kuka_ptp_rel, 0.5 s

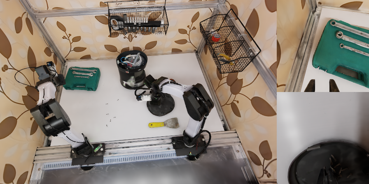R joints 33 100 65 -51 -5 -50, 254 -114 48, 0 12 -99, 99 -11 -1, 4. L joints 25 95 73 -25 11 11, 424 474 173, 69 13 -71, 18 -98 -1, 19. Camera -190 -1 956, 52 -2 -86, -8 -100 -2

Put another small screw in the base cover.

R: PTP_REL {A1 -0.46, A2 1.08, A3 -0.87, A4 1.70, A5 -0.32, A6 -0.90}
R: GRIP(18.3)
L: GRIP(18.9)
